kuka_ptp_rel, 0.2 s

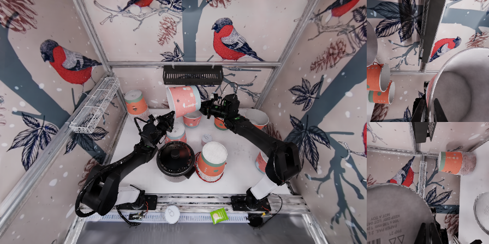R joints 24 94 77 10 -38 80, 413 -11 346, 47 88 -7, 6 -11 -99, 3. L joints -23 72 38 43 8 -99, 371 119 319, 85 -50 16, -7 19 98, 9. Camera -152 55 849, 66 1 -75, 1 -100 0

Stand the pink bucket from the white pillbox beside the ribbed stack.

R: PTP_REL {A1 0.04, A2 0.04, A3 0.14, A4 0.00, A5 -0.13, A6 -0.30}
R: GRIP(0.4)
L: PTP_REL {A1 0.00, A2 0.00, A3 0.00, A4 -0.05, A5 0.00, A6 0.00}
L: GRIP(4.6)
